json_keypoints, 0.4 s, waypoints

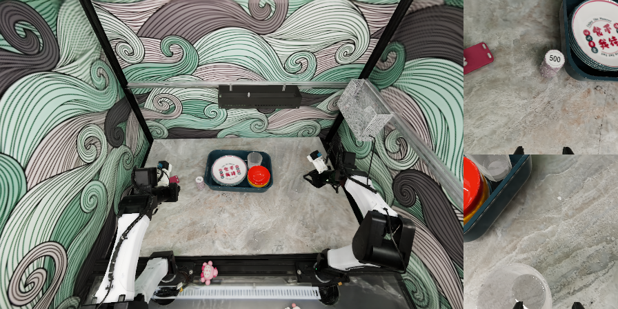R 364 -302 154, 55 40 -73, 51 -86 -9, 34. L 260 284 214, 64 -19 -74, -8 -98 18, 29. Camera -125 53 884, 65 0 -76, 0 -100 0
{"right": {"points": [297.4, -350.6, 241.0, 350.0, -279.0, 156.0, 377.6, -325.2, 151.3]}, "left": {"points": [183.4, 307.2, 303.1, 258.3, 260.3, 218.4, 262.4, 308.1, 209.6]}}

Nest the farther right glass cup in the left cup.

{"right": {"points": [279.5, -365.1, 235.9, 327.9, -286.7, 154.4, 358.6, -330.9, 148.1]}, "left": {"points": [183.4, 307.1, 303.4, 258.3, 259.8, 218.7, 262.4, 308.4, 209.7]}}
